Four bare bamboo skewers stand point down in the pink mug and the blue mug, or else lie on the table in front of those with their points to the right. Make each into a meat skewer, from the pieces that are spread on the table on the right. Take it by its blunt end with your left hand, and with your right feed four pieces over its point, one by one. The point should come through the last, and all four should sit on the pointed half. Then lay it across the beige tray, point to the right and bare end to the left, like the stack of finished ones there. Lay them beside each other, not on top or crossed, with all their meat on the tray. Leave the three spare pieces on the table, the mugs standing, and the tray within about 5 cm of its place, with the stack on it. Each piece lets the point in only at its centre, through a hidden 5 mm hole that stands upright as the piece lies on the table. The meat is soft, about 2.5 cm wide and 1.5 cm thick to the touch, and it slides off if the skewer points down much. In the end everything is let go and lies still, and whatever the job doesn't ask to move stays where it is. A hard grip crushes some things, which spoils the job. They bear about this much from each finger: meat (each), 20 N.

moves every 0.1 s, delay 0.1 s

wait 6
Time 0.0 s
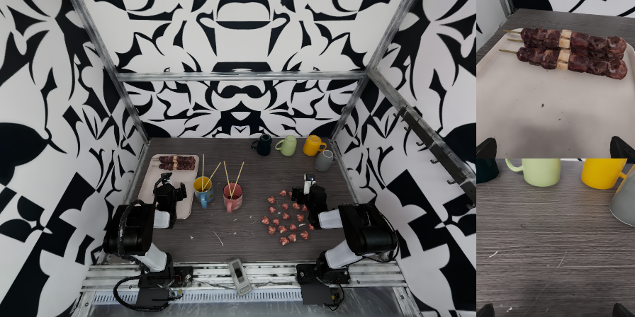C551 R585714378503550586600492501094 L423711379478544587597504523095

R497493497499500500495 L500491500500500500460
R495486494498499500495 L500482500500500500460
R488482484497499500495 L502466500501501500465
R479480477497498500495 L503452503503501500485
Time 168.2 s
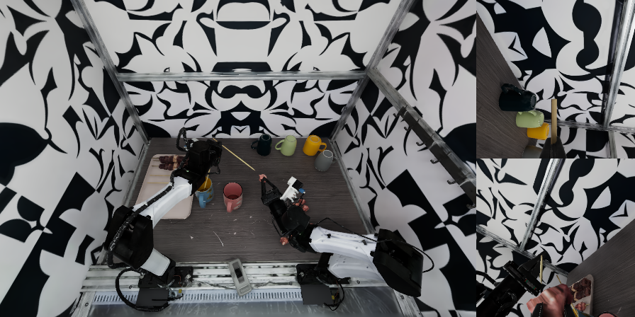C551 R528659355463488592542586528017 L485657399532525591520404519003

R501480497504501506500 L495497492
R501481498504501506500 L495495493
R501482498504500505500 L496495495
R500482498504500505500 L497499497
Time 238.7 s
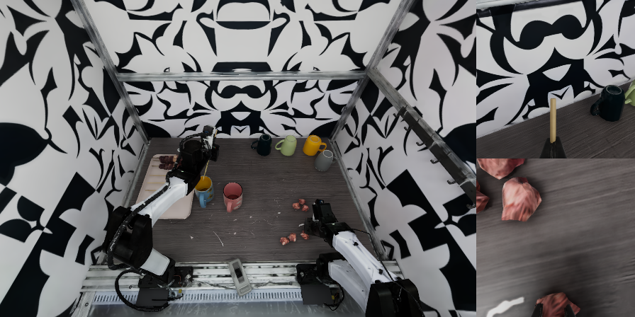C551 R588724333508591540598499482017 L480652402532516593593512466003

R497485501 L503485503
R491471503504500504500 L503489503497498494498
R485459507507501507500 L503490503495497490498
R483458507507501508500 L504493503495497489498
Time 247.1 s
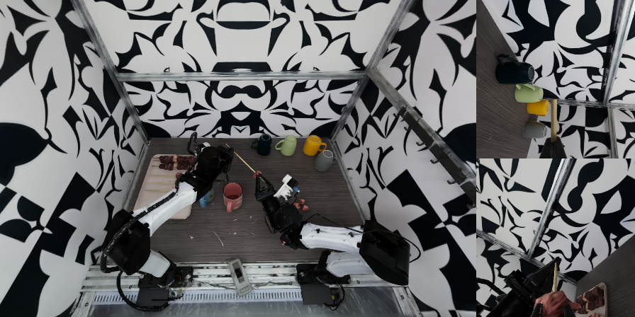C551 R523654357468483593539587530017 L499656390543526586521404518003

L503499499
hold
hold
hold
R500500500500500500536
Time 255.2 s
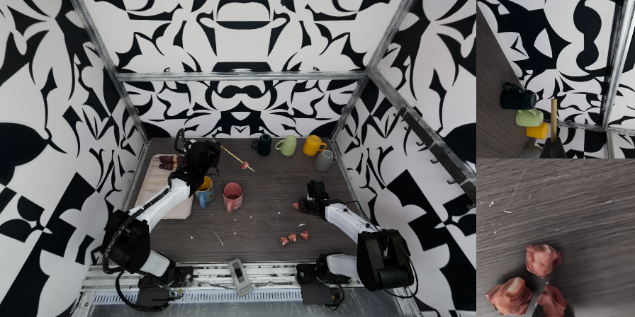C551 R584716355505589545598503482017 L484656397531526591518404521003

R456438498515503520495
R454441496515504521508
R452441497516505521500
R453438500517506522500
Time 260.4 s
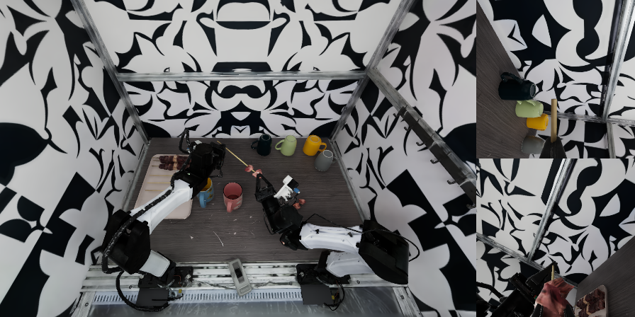C551 R524654357470482594539588529017 L490656395536526590519404520003

L509501496500503500498
L509501495
L510501495500503500498
L510501495
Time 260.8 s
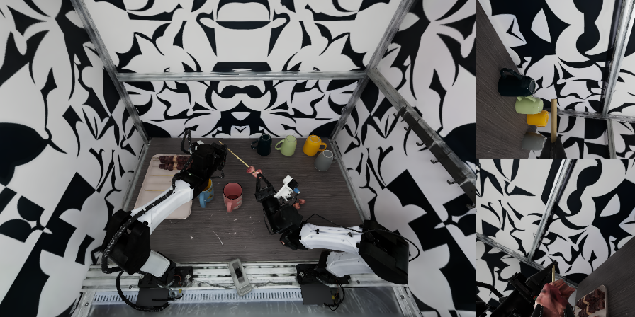C551 R524654357470482594539588529017 L492656393538526589520404520003

L510501495
L510501495500503500498
L509501495
L509501495
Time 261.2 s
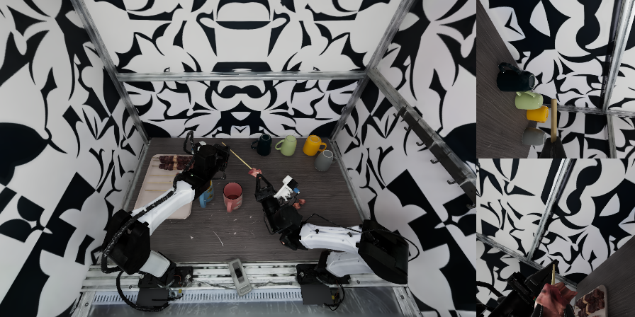C551 R524654357470482594539587529017 L495656392540526588520404519003

L510501495500503500498
L509501495
L508501495
L510501495500503500498
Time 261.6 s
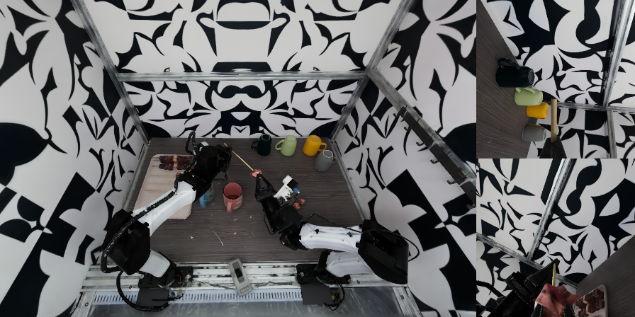C551 R524654357470482594539588529017 L497656391542526587521404519003

L509501495
L506501497
L505501498
L504501498
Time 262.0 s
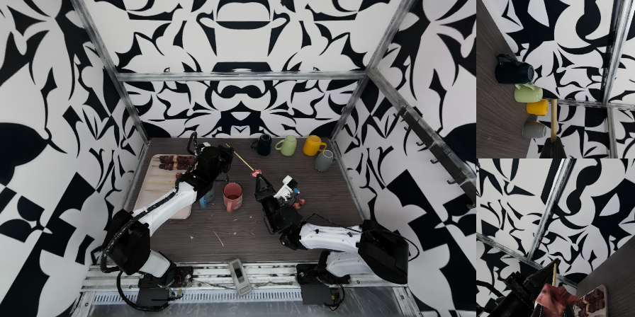C551 R524654357470482594539588529017 L498656390543526587521404518003

L504501498
L503501498
L502501499
hold
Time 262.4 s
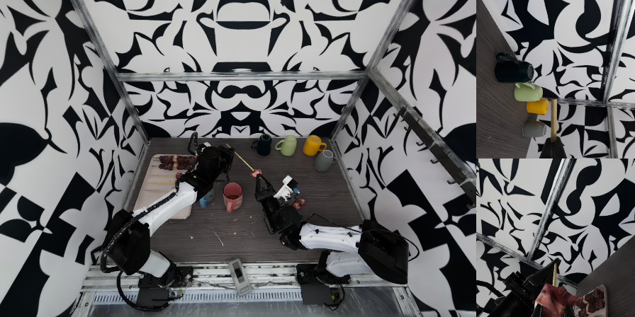C551 R524654357470482594539588529017 L499656390543526586521404518003

hold
R500500500500500500536
R500500500500500500536
R503502493500500500520
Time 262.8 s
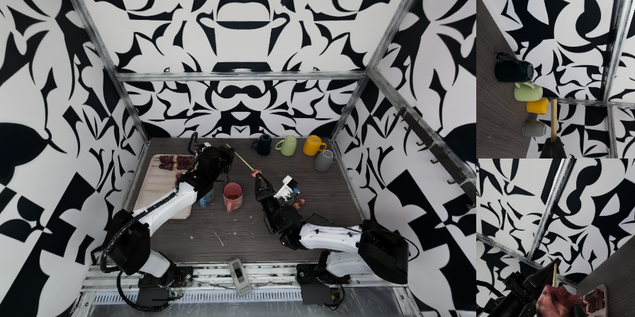C551 R524654357470482594539588529042 L499656389544526586521404518003

R506504485
R512511473499500498500
R519517465498500496500
R521517468498501495500
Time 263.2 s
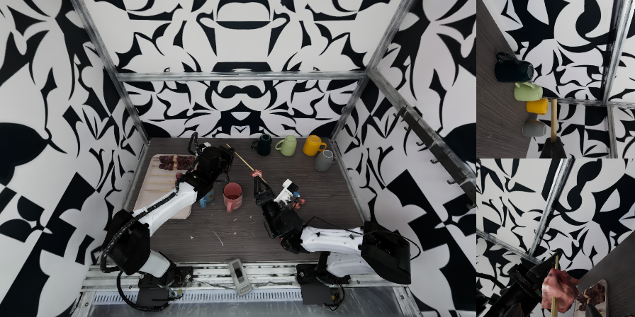C551 R523655351468483593538588529052 L499656389544526586521404518003

R521526475494501490500 L498501502
R520539480490501484500 L495501503500499500498
R517543485489501482500 L494501504
R520549494488500481500 L490501506500497500498
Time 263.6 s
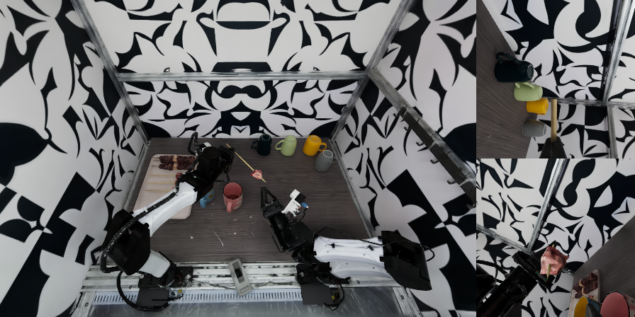C551 R529658342466487593539588527052 L499656389544526586521404518003

R524556503486499478500 L485501509500496500498
R526557505486498478500 L483501510500495500498
R526558507485496478500 L480501511500495500498
R524562506484494477500 L480501511500495500498
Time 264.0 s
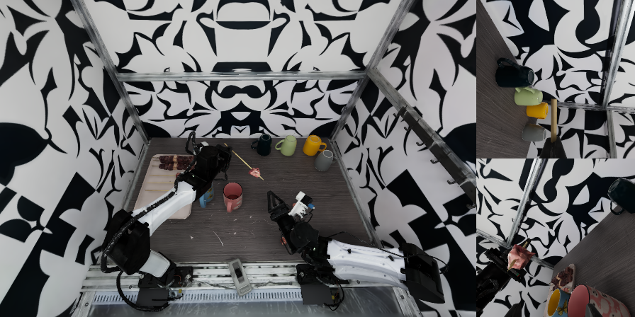C551 R536666343466500594550585518052 L496656391541526587520404519003

R523562505484494478500 L480501511500495500498
R523561504483492479500 L481501510500495500498
R523559504482491479500 L483501509500496500498
R522555503483492480500 L484501508500496500498
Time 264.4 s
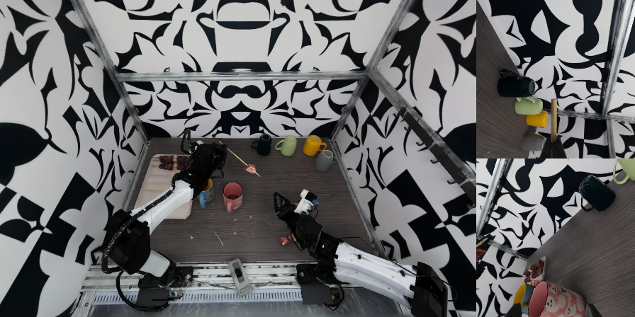C551 R545677348467516593562578509052 L491655394537526589519404520003

R521555501483490480500 L485501507500496500498
R522555501483489480500 L486501506500496500498
R521550500484490482500 L488501506500497500498
R520550500483489481500 L488501505
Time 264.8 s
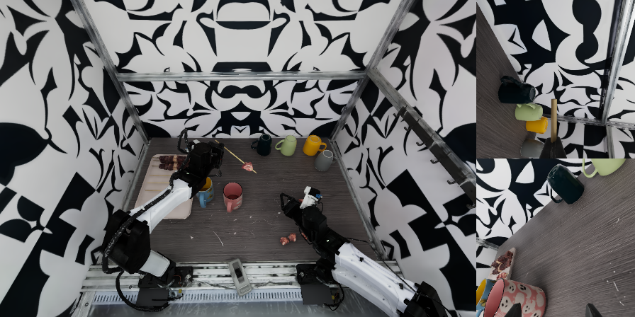C551 R555688352469534589573568499052 L487655396534526590519404520003

R518549499481488480500 L489502505500497500498
R513537498486489484500 L491501504
R511526500487489485500 L494502503
R511518502488488484500 L495502502
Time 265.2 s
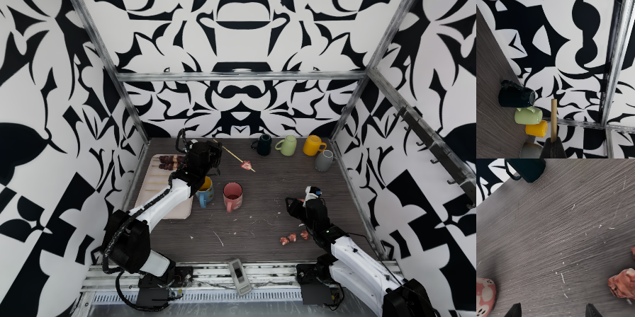C551 R563703353474556579584553490052 L485655397533525591518404520003

R515518506486490482500 L495502502
R517523504484491480500 L495502502
R516523499483490479500 L495502502
R516522498482491479500 L496502502
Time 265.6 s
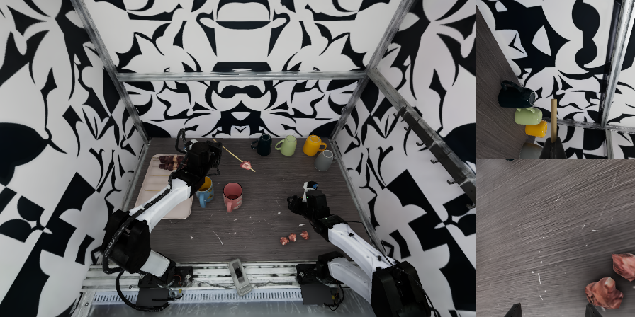C551 R568707357479570568592537490052 L485655397532525591518404520003

R513516495487493484500 L498502501
R513515494486494484500 L499502500
R515515493486495483500 L500503500
R514513494487497485500 L500503500
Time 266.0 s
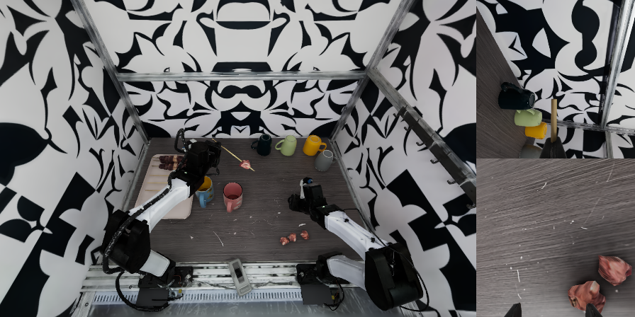C551 R570711358486581557597522493052 L484655397532525591518404520003

R513512493487497485500 L500503500
R513512491486497485500 L500503500
R512512491487497486500
R511512491489497489500
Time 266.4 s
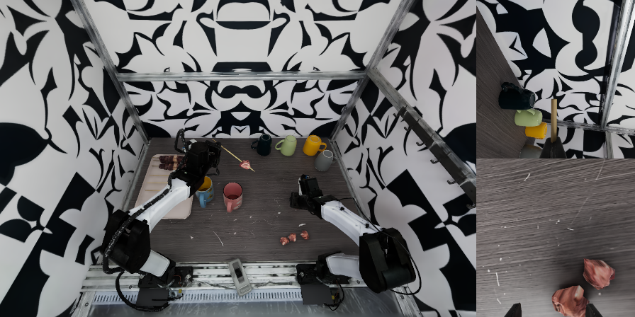C551 R573713360495587548599509494052 L484655397532525591518404520003

R512512489491498491500
R511511490493498493500
R509508491495499495500
R507505492496499496500
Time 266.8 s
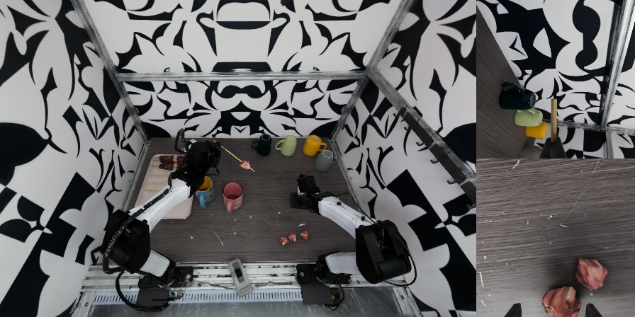C551 R574715359500590544600502496052 L484656397532525591518404520003

R506505492496499497500
R505505492496500497500
R505505492496500497500
R505505493496500498500
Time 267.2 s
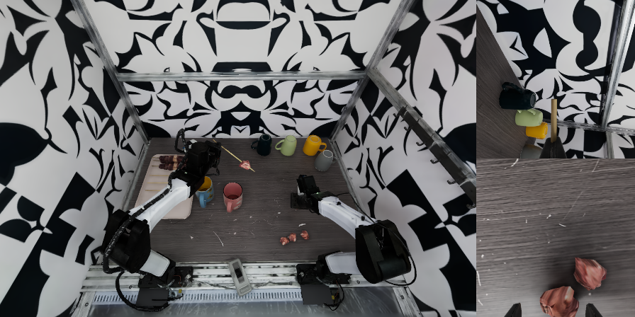C551 R575715359501590543600501496052 L484656397532525591518404520003

R504504494497500498500
R502502496
R501501498
hold
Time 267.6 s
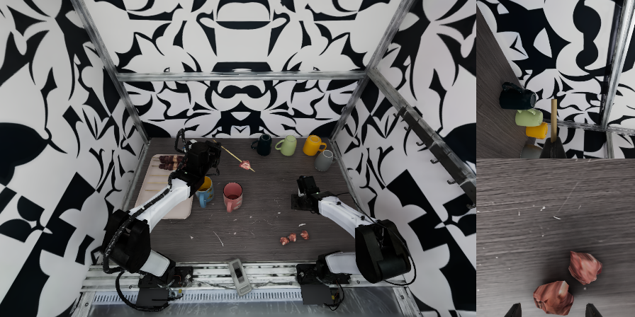C551 R576716357503591540600499496052 L484656397532525591518404521003

hold
hold
R499505500500500501495
R500509501500500501495
R500514501500500501495
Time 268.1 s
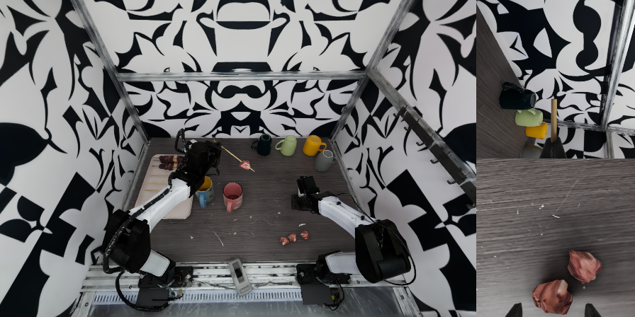C551 R576717357503592540600499496048 L484656397532525591518404521003

R499516501501500501495
R499518499501500501495
R499517499501500501495
R499513500501500501495
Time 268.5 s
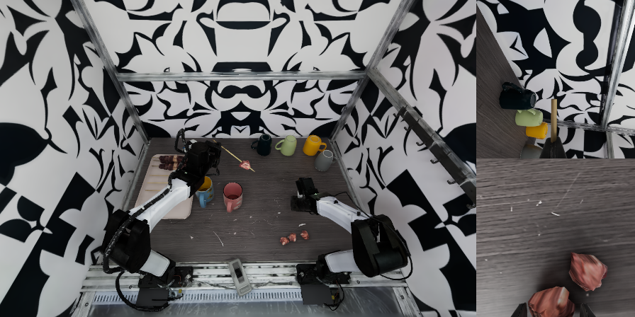C551 R576721357503592539600498496043 L484656397532525591518404521003

R499510501502500501495
R499507500502500501495
R499506499501500501495
R500505498501500501495
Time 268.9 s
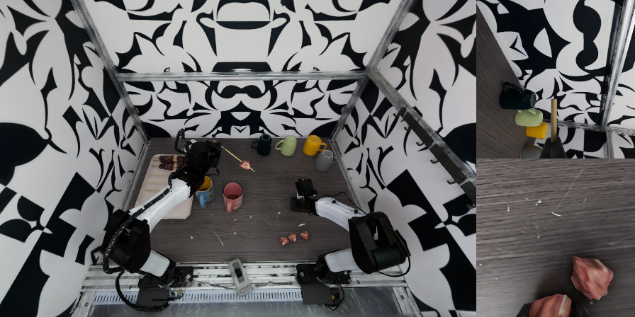C551 R576722358503592540600499496036 L484656397532525591518404521003

R500505498500500501495
R500505497500500501495
R500505497500500501495
R500504498500500500495
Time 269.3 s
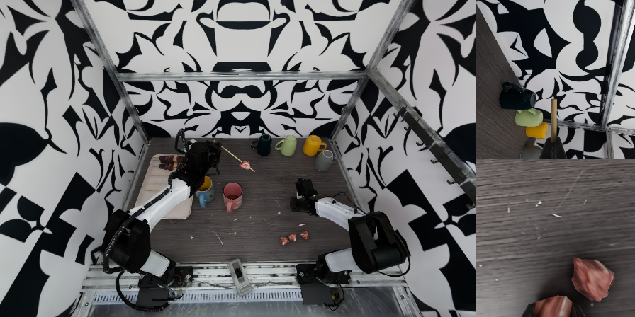C551 R576723358503591541600499496029 L484656397532525591518404521003

R499503499500500501495
R499501500500500501495
R499501500500500501495
R498492499500500501495
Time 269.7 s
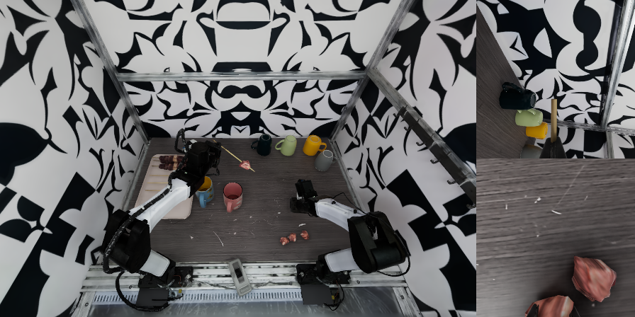C551 R576724358502591541600499496022 L484656397532525591518404521003

R498485499501500501495
R491468499504501505495
R484451499508502509495
R476439502513503515495
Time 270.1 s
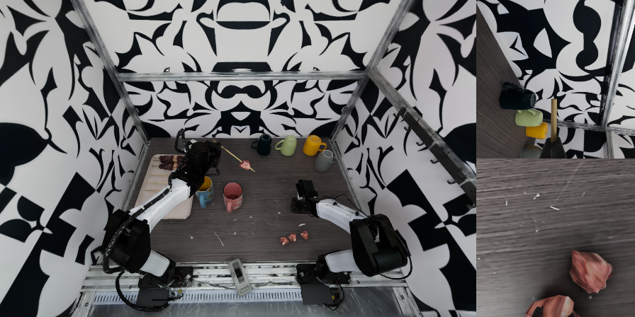C551 R575719357501591542600501495017 L484656397532525591518404521003

R469436501516504518495
R466440498515504520495
R464443497515505521508
R463442498515506523500
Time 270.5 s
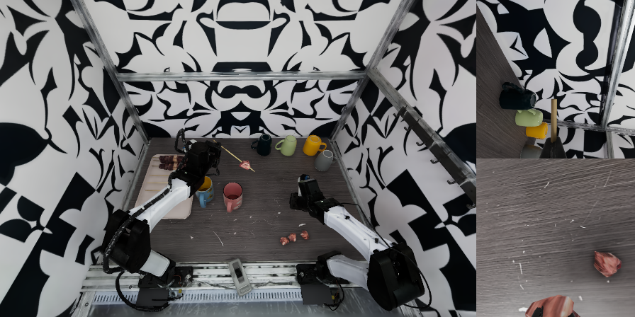C551 R567704357489582556599517495017 L484656397532525591518404521003

R462440500516506523500
R462437501518507524500
R461434503519507524500
R462431505521509525500
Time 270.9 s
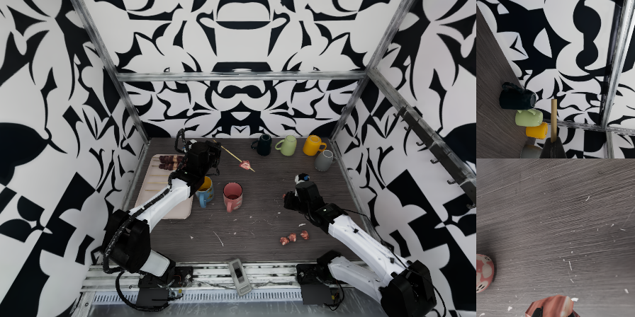C551 R554691353473570567592538497017 L484656397532525591518404521003

R463428508522510526500
R466429509523511527500
R469430510524511528500
R473432510525511529500
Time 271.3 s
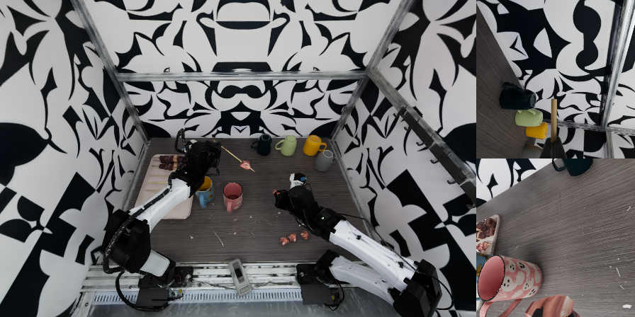C551 R542680353465555576585553501017 L484656397532525591518404521003

R476436509525511529500
R481445507523511529500
R483453506522510528500
R485458507522510528500
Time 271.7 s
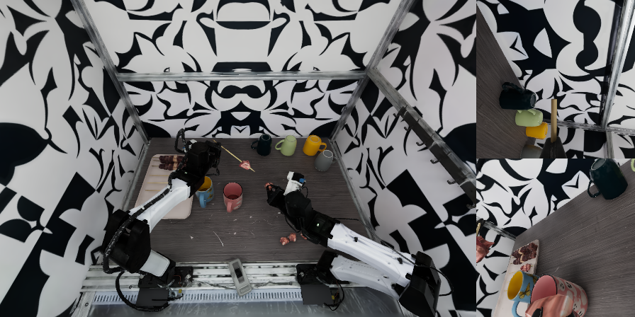C551 R533668354460531586572569508017 L484656397532525591518404521003

R487458506522509529500
R489457504523509530500
R491455503524508531500
R494457501521507528500
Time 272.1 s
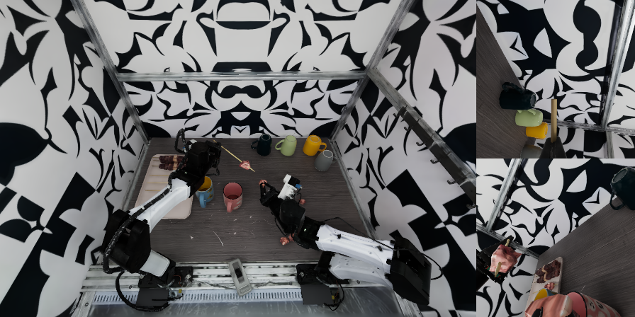C551 R526665356462506592557580518017 L484656397532525591518404521003

R497459500518506524500
R500460498515504520500
R499466498512503515500
R498474498508502510500
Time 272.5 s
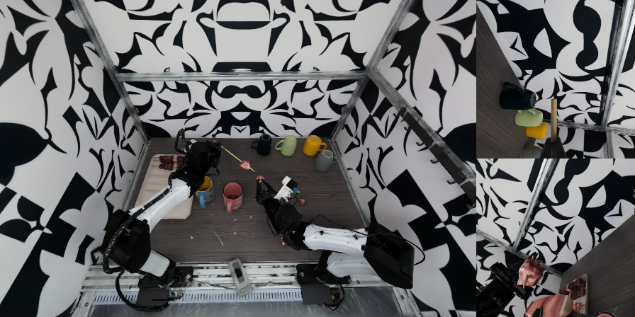C551 R524660357466490594545585525017 L484656397532525591518404521003

R498480497506501507500
R499482497504501506500
R499483498504501505500
R499485498503500504500
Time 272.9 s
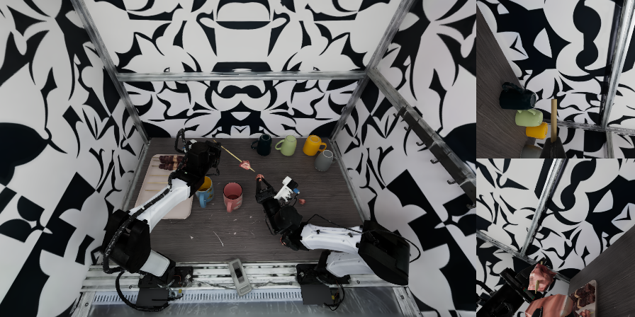C551 R524658357468486594542587527017 L484656397532525591518404521003

R498485498503500503500
R498486498503500503500
R498486498503500503500
R499487499502500503500
